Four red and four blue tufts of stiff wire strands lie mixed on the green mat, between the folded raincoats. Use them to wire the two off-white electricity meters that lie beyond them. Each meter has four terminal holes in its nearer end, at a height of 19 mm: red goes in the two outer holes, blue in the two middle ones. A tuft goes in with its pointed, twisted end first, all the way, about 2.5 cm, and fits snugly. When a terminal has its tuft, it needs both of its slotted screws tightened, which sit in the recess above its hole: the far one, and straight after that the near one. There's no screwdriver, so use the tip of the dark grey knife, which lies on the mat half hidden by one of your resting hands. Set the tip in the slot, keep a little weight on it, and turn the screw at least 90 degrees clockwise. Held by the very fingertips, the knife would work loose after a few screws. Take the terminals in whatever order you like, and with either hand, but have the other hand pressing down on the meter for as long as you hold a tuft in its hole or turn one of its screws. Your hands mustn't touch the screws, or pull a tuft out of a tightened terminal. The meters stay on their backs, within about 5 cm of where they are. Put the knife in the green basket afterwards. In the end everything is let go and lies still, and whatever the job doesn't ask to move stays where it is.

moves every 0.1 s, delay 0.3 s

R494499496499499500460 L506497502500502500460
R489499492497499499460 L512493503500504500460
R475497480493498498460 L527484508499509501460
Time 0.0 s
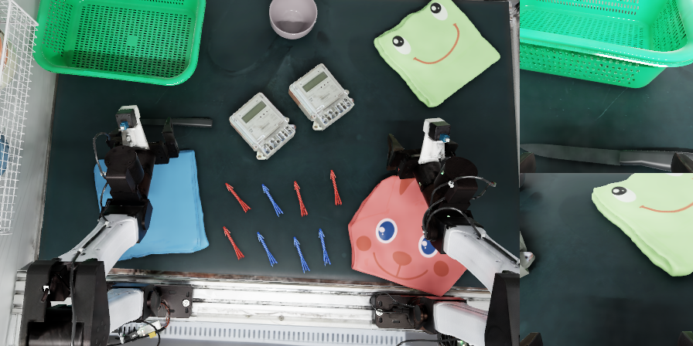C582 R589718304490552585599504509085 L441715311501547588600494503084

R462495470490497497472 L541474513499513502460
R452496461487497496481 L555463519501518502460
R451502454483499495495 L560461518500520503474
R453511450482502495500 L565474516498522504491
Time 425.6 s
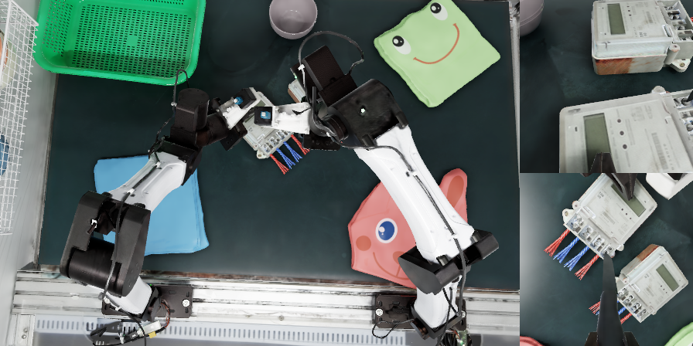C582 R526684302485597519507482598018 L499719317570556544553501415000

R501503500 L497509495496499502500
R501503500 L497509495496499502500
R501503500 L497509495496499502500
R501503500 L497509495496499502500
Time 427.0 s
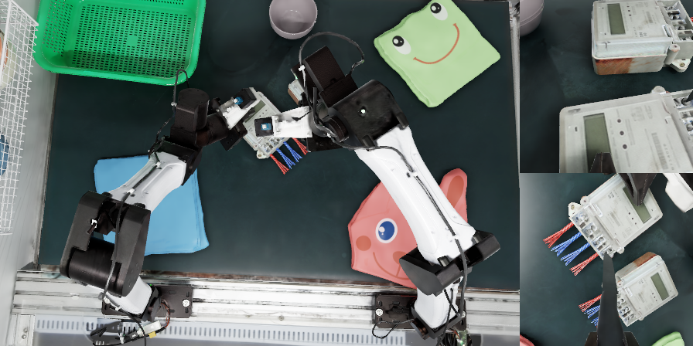C582 R526684301484597520492479597018 L499719317570556544553501415000

R504501500 L498509495496499502500
R504501500 L498509495496499502500
R503501499 L498509495496499502500
R503501499 L497509495496499502500
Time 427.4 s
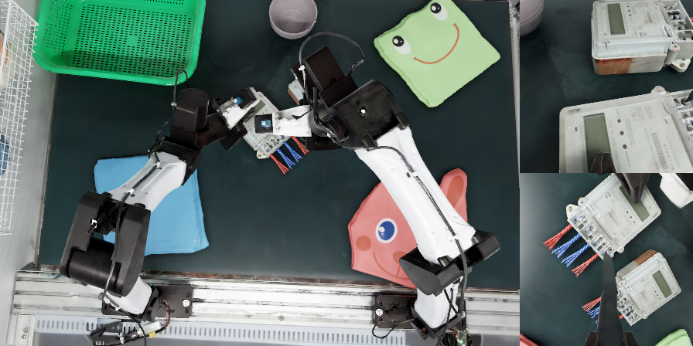C582 R526684301484597520495479598018 L499719317570556544553501415000

R503501499 L497509495496499502500
R503501499 L497509495496499502500
R503501499 L497509495496499502500
R503501500 L497509495496499502500
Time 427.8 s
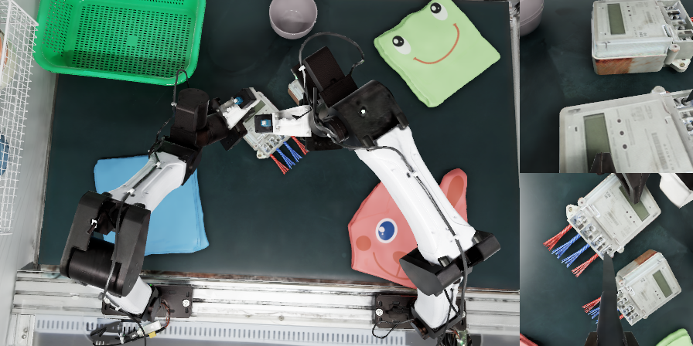C582 R526684301484597520495479598018 L499719317570556544553501415000

R502501500 L497509495496499502500
R502501500 L497509495496499502500
L497509495496499502500
L497509495496499502500
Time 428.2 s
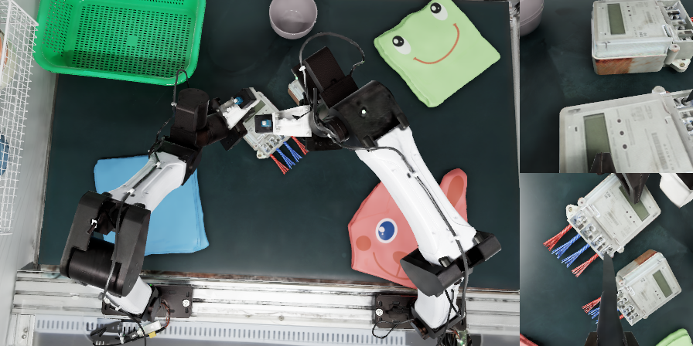C582 R526684301484597520494479598018 L499719317570556544553501415000

R501500500502488497490 L497509495496499502500
R501500500504476494490 L497509495496499502500
R500500499506465492490 L497509495496499502500
R500500499507458490490 L497509495496499502500
R501500500503481495490 L497509495496499502500
R501500501499506501490 L497509495496499502500
R502499501495527505490 L497509495496500502500
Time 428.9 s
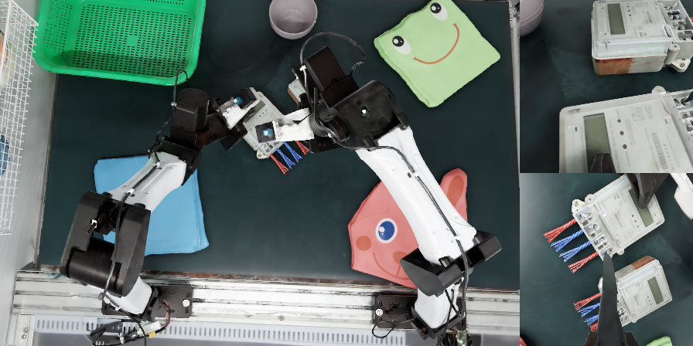C582 R526684301484597520471476593018 L499719317570556544553501415000

R502499502493538507490 L497509495496499502500
R502500501495530506490 L497509495496500502500
R501500501497520503490 L498509495496500502500
R501500500498510501490 L498509495496500502500
